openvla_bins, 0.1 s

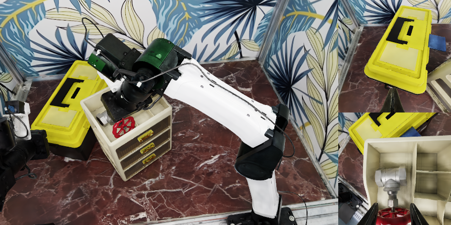R -128 -6 590, -43 29 86, 75 -42 51, 46. L -352 59 631, -9 -30 95, 99 -9 7, 0. Camera 774, 0 -60 -80

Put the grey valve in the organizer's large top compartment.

127 128 128 128 128 128 125 128 128 128 128 128 128 0
